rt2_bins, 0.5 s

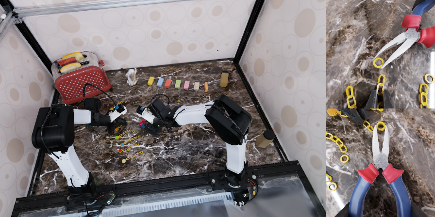R 296 35 31, 33 47 -82, 83 -55 2, 65. L 344 171 13, 23 -73 -65, -95 -30 0, 8. Camera -178 -2 859, 57 -4 -82, -11 -99 -2

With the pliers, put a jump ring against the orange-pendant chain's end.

0 128 128 127 128 128 128 189 128 128 128 128 128 128 244
